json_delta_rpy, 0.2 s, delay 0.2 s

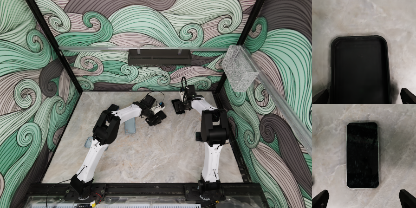R 518 -243 81, 51 12 -85, 23 -97 0, 93. L 465 -56 18, 29 -44 -85, -83 -56 1, 93. Camera -137 -51 883, 65 0 -76, 0 -100 0

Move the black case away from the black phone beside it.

{"left": {"position": {"x": 0.0, "y": 0.5, "z": -0.1}}}
